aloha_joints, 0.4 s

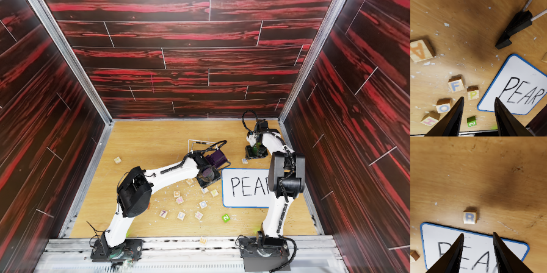R joints -5 115 86 -52 -7 -12, 412 -314 63, 15 11 -98, 16 -98 -8, 48. L joints -57 124 102 -53 -1 -82, 272 -91 77, 17 -18 -97, 41 -88 24, 47. Camera -102 -57 908, 61 -1 -79, -1 -100 0
[-0.986, 2.170, 1.787, -0.923, -0.025, -1.425, 0.50, -0.089, 2.013, 1.507, -0.900, -0.117, -0.213, 0.51]

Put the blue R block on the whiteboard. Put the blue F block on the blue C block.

[-0.977, 2.274, 1.921, -1.186, 0.010, -1.553, 0.51, 0.014, 2.162, 1.722, -1.109, 0.000, -0.108, 0.49]
